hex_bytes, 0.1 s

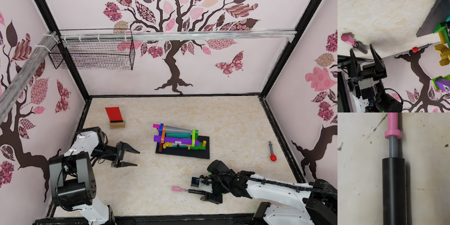R 152 878 262, -48 87 7, 15 0 99, 52. L -148 754 366, 88 48 1, 14 -26 95, 46. Camera 894, 0 77 64, 100 0 0

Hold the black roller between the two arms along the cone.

8008008008008008006858008008008008008007AA
